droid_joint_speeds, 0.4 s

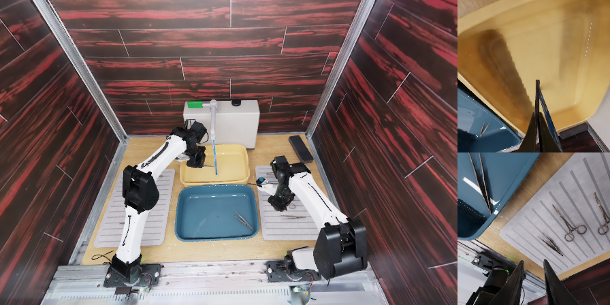R joints 10 78 62 -74 0 -34, 212 -266 131, -1 0 -100, 70 -71 -1, 28. L joints -28 131 126 -72 5 -105, 435 61 125, 15 -18 -97, 96 -22 19, 4. Camera -125 -57 894, 63 -1 -77, -3 -100 0

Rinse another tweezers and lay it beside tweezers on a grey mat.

[0.00, 0.00, 0.00, 0.00, 0.00, 0.01, 0.70, 0.03, 0.17, 0.27, -0.07, 0.00, -0.13, 1.00]
